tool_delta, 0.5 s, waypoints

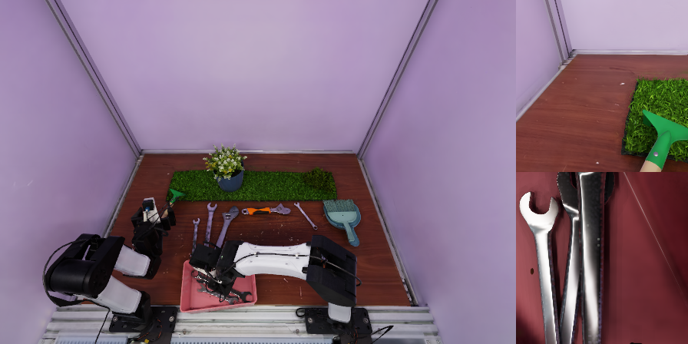R -120 820 233, -18 98 6, 38 1 93, 28. L -396 772 479, -28 14 95, 96 12 26, 93. Camera 886, -1 76 65, 100 1 0

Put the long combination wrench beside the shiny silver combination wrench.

R505493543500492499501 L500500500500500500500
